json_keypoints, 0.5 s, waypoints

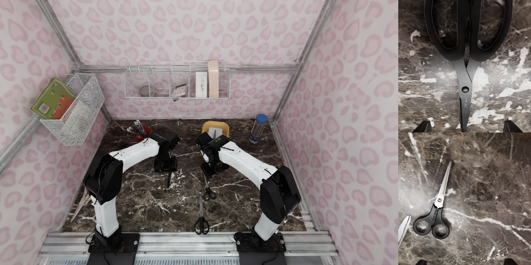R 265 -123 138, 9 -2 -100, 49 -87 6, 56. L 309 109 65, -2 -2 -100, 3 -100 2, 56. Camera -113 -59 885, 64 1 -77, 0 -100 -1
{"right": {"points": [253.6, -120.9, 257.4, 245.8, -90.4, 135.6, 283.4, -156.3, 140.4]}, "left": {"points": [311.3, 110.7, 184.9, 310.0, 70.8, 65.6, 307.5, 146.3, 64.3]}}

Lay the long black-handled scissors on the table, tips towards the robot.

{"right": {"points": [212.4, -107.2, 259.7, 179.8, -89.0, 139.3, 246.2, -127.8, 140.0]}, "left": {"points": [311.3, 110.7, 184.9, 310.1, 70.2, 65.6, 307.5, 146.8, 64.3]}}
